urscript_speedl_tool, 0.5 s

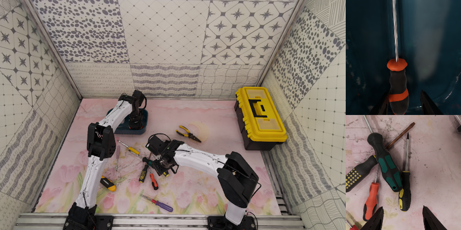R -34 827 353, -16 97 21, 81 0 59, 56. L -194 877 628, 1 99 14, 3 -14 99, 46. Camera 902, 1 78 63, 100 -1 0

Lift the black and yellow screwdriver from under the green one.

speedl(in_tool([-0.042, 0.005, 0.082, -0.03, -0.06, 0.03]), a=5) # right
rq_move(112) # right
speedl(in_tool([-0.001, 0.019, -0.100, -0.16, -0.04, -0.01]), a=5) # left
rq_move(130) # left
